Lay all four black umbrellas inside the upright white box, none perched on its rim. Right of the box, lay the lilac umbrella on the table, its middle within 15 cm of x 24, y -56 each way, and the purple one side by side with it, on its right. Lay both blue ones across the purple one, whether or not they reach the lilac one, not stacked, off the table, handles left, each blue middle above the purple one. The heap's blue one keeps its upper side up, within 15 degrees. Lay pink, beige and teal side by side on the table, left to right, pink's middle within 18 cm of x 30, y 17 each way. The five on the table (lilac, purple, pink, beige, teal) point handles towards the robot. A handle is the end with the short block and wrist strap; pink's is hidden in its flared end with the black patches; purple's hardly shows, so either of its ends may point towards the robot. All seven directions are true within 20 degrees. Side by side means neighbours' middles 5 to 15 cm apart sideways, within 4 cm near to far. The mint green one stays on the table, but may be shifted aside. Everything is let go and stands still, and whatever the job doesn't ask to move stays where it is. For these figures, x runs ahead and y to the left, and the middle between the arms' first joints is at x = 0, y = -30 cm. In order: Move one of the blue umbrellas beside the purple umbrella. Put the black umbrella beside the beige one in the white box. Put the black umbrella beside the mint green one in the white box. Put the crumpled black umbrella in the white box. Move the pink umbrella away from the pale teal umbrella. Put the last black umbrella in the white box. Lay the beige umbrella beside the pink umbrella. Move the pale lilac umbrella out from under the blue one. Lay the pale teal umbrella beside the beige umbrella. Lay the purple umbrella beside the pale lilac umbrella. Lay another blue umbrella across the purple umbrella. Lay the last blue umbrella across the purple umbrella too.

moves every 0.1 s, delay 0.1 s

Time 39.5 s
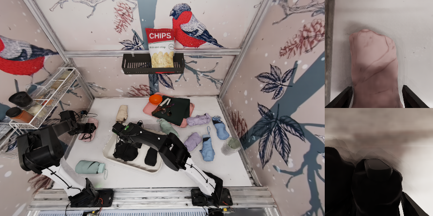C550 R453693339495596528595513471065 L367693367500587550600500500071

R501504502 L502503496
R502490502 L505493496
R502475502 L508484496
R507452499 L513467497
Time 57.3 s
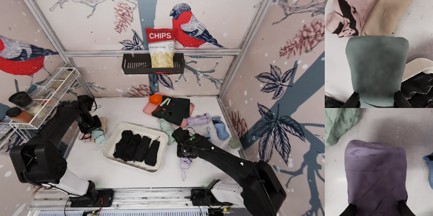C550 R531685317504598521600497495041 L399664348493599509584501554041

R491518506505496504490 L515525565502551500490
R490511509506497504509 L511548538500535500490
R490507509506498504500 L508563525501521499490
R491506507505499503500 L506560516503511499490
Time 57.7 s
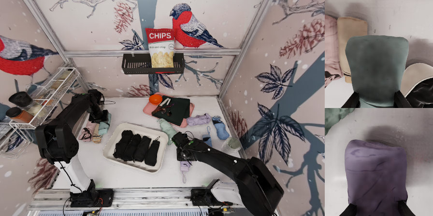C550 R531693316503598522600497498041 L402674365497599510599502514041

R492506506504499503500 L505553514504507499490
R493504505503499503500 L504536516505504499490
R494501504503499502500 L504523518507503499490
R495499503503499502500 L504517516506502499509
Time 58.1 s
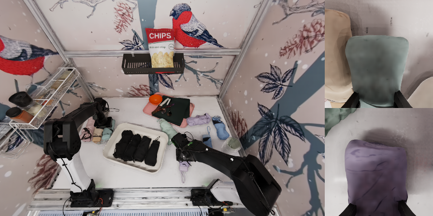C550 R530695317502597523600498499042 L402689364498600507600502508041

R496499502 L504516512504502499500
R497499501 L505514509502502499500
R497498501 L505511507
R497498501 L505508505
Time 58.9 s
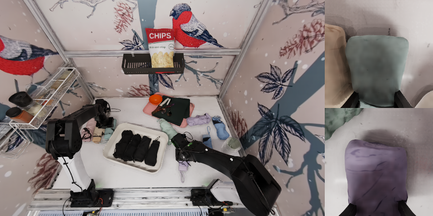C550 R529695317501597524600499500042 L403694368498599512600501507041

R500498501
R500498501
hold
hold
R500499501500501500530 L500499500501500500526
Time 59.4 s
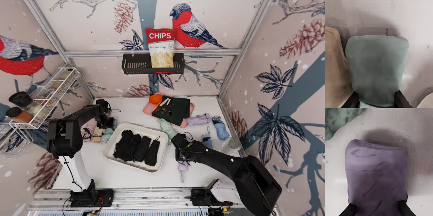C550 R529695317500597525600500500042 L403694368499599512600500506041

R500499501500501500530 L500499500501500500526
R501499501500501500518 L500499499500500500516
L500499498
L500500497
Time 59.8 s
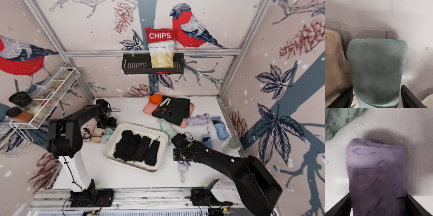C550 R529695317500597525600500500070 L403694369499599513600500506067

L500500497
R500485500 L500488497
R500469500 L500477498
R503446505 L499457499
R508432507499499499500 L499438502
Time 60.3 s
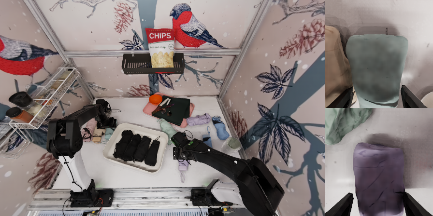C550 R527689319499596527600501500070 L403693368499599511600500506067

R522448519493482493500 L498426491506500501500
R535471529488465487500 L498424477509500501500
R544497539484450483500 L496435456512501501500
R540510545481440482500 L494447445515502501500
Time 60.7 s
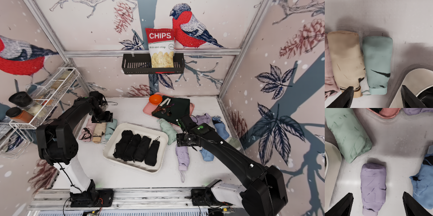C550 R534670331499596528599498511070 L403672367499598520600500505067

R536510551482434485500 L494458440517503501500
R533506556484432488500 L492460447520502500500
R534505556484432489505 L492461459522502501500
R535505555484432489506 L493464466521502501500
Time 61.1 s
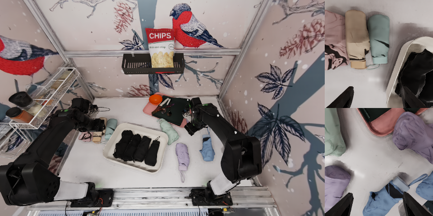C550 R547671349505599516583487554070 L403660347499595532600500503067

R535507553482433489505 L495473478516502501500
R537509552481434488500 L496481485512502500500
R535514545481438487500 L497490495507502500500
R533519536480442487500 L498496500504501500500
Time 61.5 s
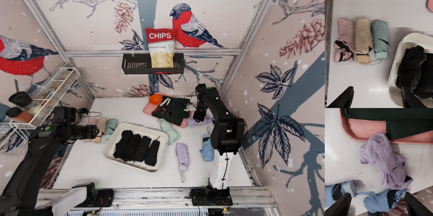C550 R559670374509599512536486592076 L401650335499587549600501501067

R522528515481458491500 L498498504
R512535501483473495500 L498498504
R505531487485486499500 L498497504
R501522488489492500500 L498497505
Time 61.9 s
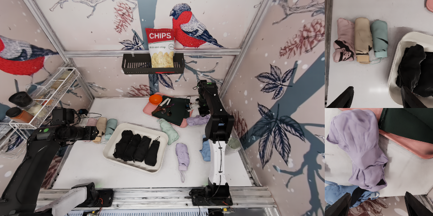C550 R568674388517598510493492599076 L401649334500587550600500500067

R500517489491496501500 L498497505
R500517489492497501500 L498497504
R500517490492498501500 L498498502
R500517490492499501500
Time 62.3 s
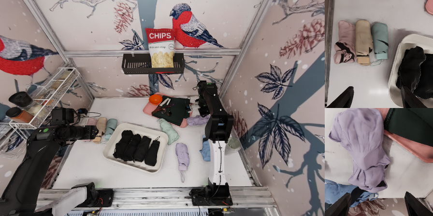C550 R568676388517598508487495599076 L401649335499586552600500500067

R500514492493499501500
R500511493495500501500
R499505496
R499500498
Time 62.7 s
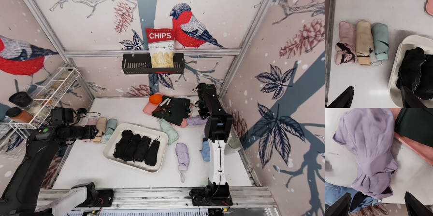C550 R569679386517598502486500599076 L400649336499585552600500500067

R499498499
R499498500
hold
hold
R499498500
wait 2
R499498501
R499498501
R500509500
R502519499
R503527499
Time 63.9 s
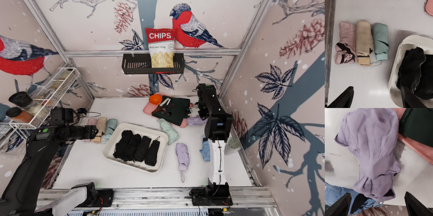C550 R569683384517599498486504599076 L400649336499585552600501500067

R504524506505501500500
R505516512509501500500
R505512514510501500500
R504503513509501500500
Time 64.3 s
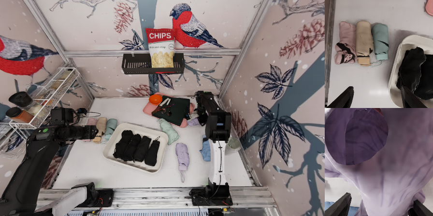C550 R569695381517598494486509599076 L400649336499585552600501500067

R503495514508500500500
R503490513508500499500
R503489510506500499500
R503489508505500499500
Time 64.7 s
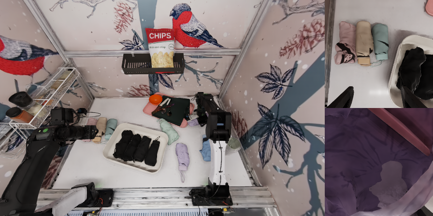C550 R569697382516599497486506599076 L400649336499585552600501500067

R503489507505500499500
R503489507504500499500
R503491505503500499500
R502496502
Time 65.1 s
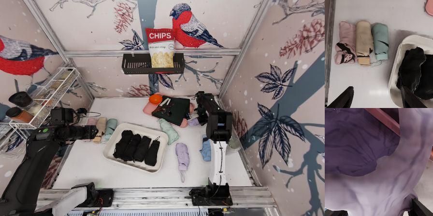C550 R570695383516599500487502599076 L400649336499585552600501500067

R501499502
R500499502
hold
hold
hold
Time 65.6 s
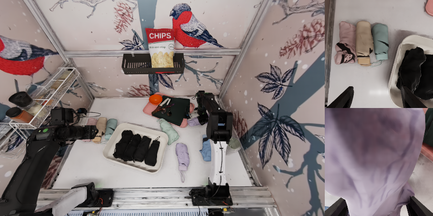C550 R570694384516599501487501599076 L400649336499585552600501500067

hold
R500502499
R500502499
R500502498
R500502498
R500502498
R500502498499500500460
R500502498499500500460
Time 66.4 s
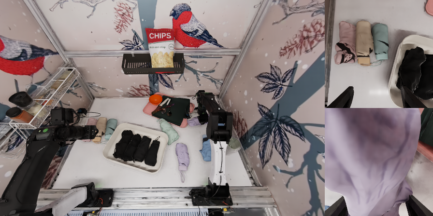C550 R570694384516599502487500599068 L401649335499585552600501500067

R500502498499500500460
R499502500500501501460
R499502500500501501460
R499502500500501501460
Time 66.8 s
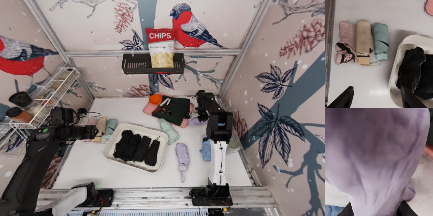C550 R570694384517599501486501599045 L401649335499585552600501500067

R500502500500500500460
R500487499
R500473499
R496455488500506500490
R493442478501512500490
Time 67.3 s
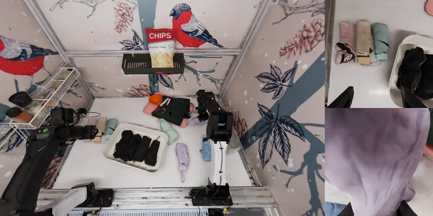C550 R570691384517599501487502599045 L401649335499585552600501500067

R487451454500528500490
R482457438501542500490
R475471425501551500490
R473483422502556499490
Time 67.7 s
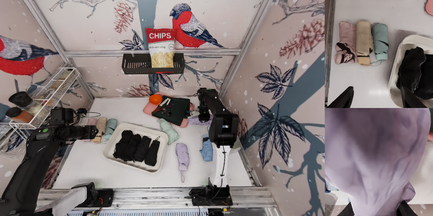C550 R568681374516599496507503600045 L401649335499585552600501500067

R473491424503560499490
R473493428504562499490
R472492432506563499490
R471493433507563500490
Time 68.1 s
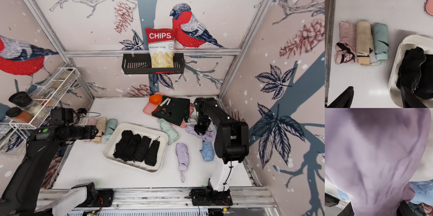C550 R560678344515598484562504579045 L401649335499585552600501500067

R471494431506563500490
R470496430505563500490
R474512443504555501490
R478529455503546501490
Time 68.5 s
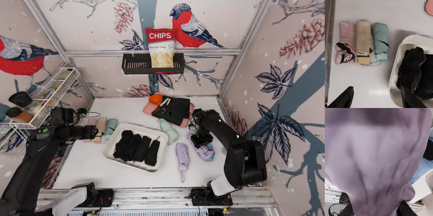C550 R552676320507598482594499533044 L401649335499585552600501500067

R485540477502532501490
R489543495503520502490
R492532509505511502490
R493525512505506502490
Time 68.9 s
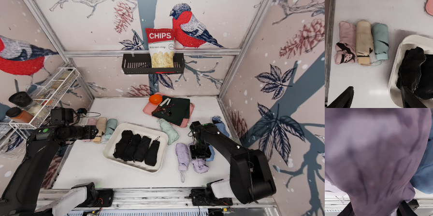C550 R549687309503598478600498504044 L401649335499585552600501500067

R494519510504503502505
R496517506503502502500
R496512503
R497508502
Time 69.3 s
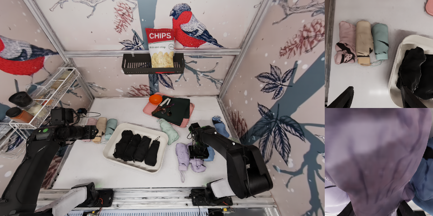C550 R548693311502598482600499501045 L401649335499585552600500500067

R497504501
R498503500
R498503499
R498503498
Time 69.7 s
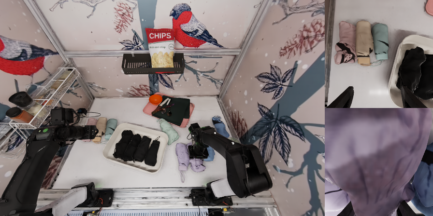C550 R548694312501599483600499500045 L401649335499585552600500500067

R498503498
R499502499
hold
hold
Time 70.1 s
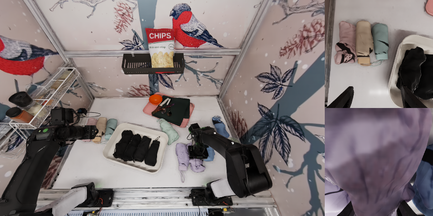C550 R548694311500598483600499500045 L401649335499585552600500500067

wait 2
R499500500500500500523
R499500500500500500523
R500500500500500500516
hold
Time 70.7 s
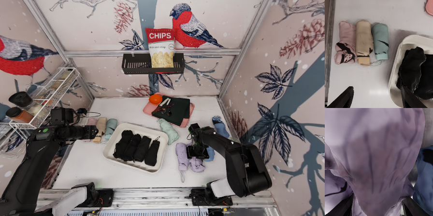C550 R547695311500598482600500499066 L401649335499585552600500500067

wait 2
R501484499
R501468499
R505443504501500500500
R510424509504500500500
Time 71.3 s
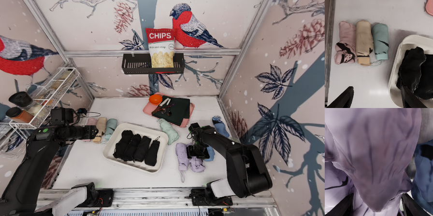C550 R547691311500598482600500499067 L401649335499585552600500500067

R533436522516504498500
R555458530525507497500
R566488533530508495500
R564505541532506494500
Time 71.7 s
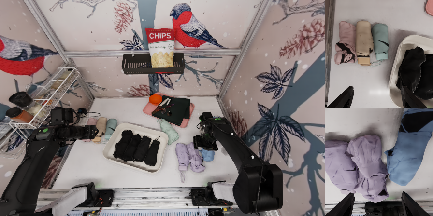C550 R556673320497600500599503490067 L401649335499585552600500500067

R542518536525501494500
R524521533518497495500
R510511527513495496500
R507502521510496497500
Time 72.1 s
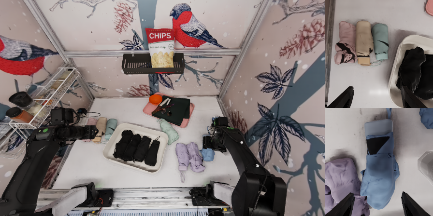C550 R569680324501599516599502484067 L401649335499585552600500500067

R506496516508498497500
R505496511506498498500
R504497508504499498500
R504497507504499498500
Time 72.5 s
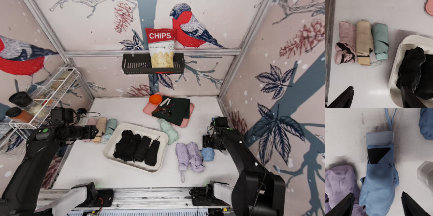C550 R569681328502598522599501487067 L401649335499585552600500500067

R503497505503500499500
R503498503
R502498502
hold
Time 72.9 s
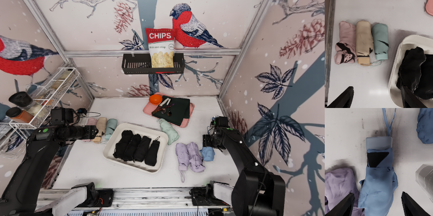C550 R570681329502597524599501487067 L401649335499585552600500500067

hold
hold
R501509502
R501520504
R502530505
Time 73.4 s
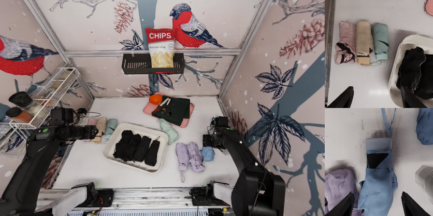C550 R570681330503597525599501487067 L401649335499585552600500500067

R503535507
R503532510
R503529512
R502518511503499499500
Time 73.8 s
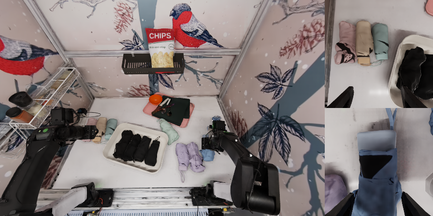C550 R571692330503597523599500487067 L401649335499585552600500500067

R502509508
R501503506
R501502504
R500503501
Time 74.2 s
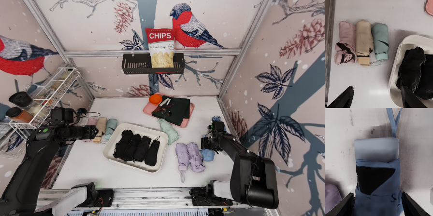C550 R571695332503597526599500488067 L401649335499585552600500500067

R500503499
R500503499499500500460
R500503498498500500460
R499502498499500501460
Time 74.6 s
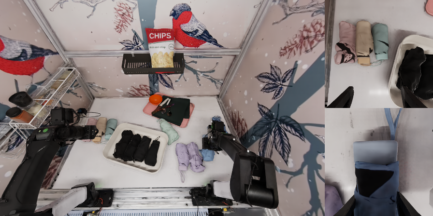C550 R572695333504596526599500488046 L401649335499585552600500500067

R499502498499500501460
R499502498499501501460
R499502498499501501460
R499486498
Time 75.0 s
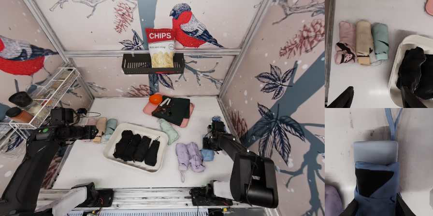C550 R572695333504597526599500488042 L401649335499585552600500500067

R499471498
R494448494499498500490
R490427492501497500490
R485433491504480500490
R482451485502463500490
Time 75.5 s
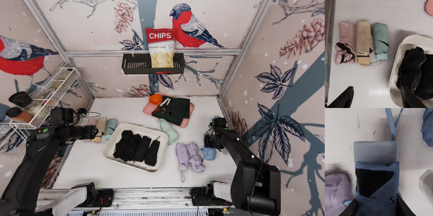C550 R571683331503597525599500490042 L401649335499585552600500500067

R476476475498450500490
R472486472497442500490
R469485475501439501490
R467484476504437502490
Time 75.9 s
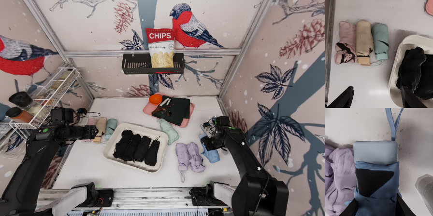C550 R565677325492598520595501532042 L401649335499585552600500500067

R466486475504437503490
R464489472503436503490
R464490470503436503490
R465490469503436504490
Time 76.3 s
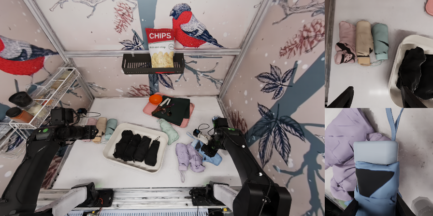C550 R557675318481598512560502580042 L401649335499585552600500500067

R467492469502437504490
R470494470501439504490
R476507476501455504490
R483520481500471504490
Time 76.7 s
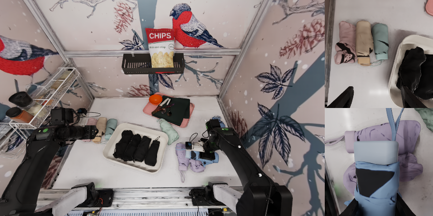C550 R548675312477597501504500600042 L401649335499585552600500500067

R490522487499485503490
R493517495501492503490
R493509502503495503508
R493508503503497503500
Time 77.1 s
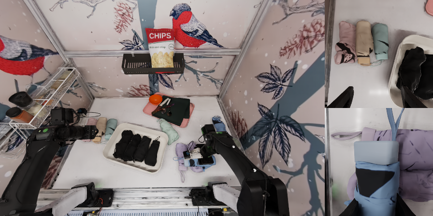C550 R546683307477597493488504599042 L401649335499585552600500500067

R494504501502498503500
R494500500501498503500
R494499499501498503500
R494498499501498503500
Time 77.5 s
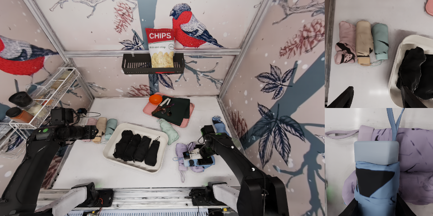C550 R546685308477597495486502599042 L401649335499585552600500500067

R494498498500498503500
R494498498500498503500
R494498498500499503500
R495498498
R496499498
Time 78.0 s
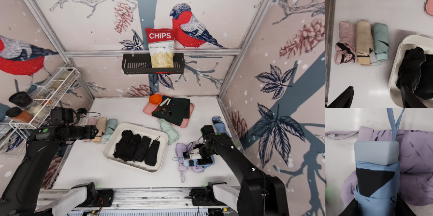C550 R545685308476597495485501599042 L401649335499585552600500500067

R497499498
R499499498
hold
hold
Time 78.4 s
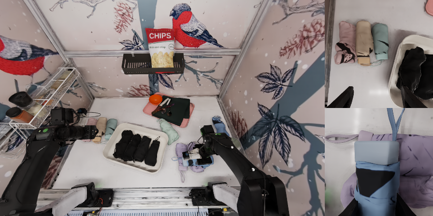C550 R544685308474596496485500599042 L401649335499585552600500500067

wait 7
R498500499
R495500499
R495500499
R497500500
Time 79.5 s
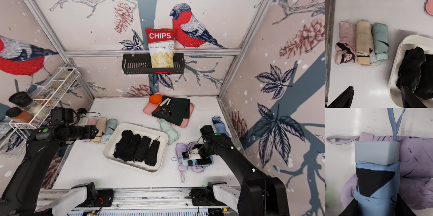C550 R543685308473596496484500599042 L401649335499585552600500500067

R499500501500501499524
R500500501500501499524
R500500501500501499515
hold
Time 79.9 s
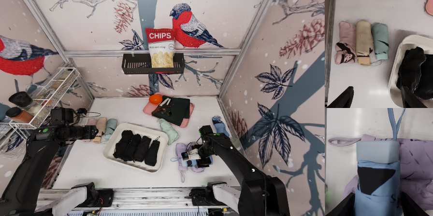C550 R543685307474596495484501599065 L401649335499585552600500500067

R500500502
R501500502
R501485502
R501470502
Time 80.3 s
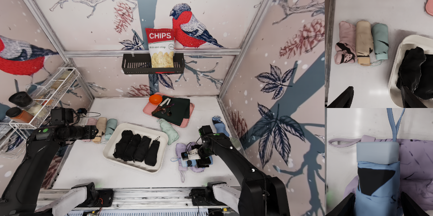C550 R543685307474596494484501599065 L401649335499585552600500500067

R506447508501502499500
R512433513501505499500
R530451526499521499500
R546476535496535499500
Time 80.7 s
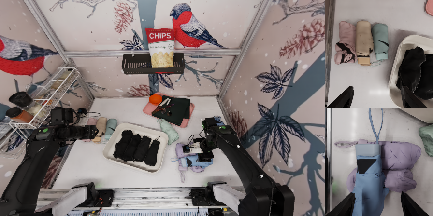C550 R543671311473596499486497599065 L401649335499585552600500500067

R557501543493544500500
R559508553495547500500
R560506564500549499505
R562505571503550498505
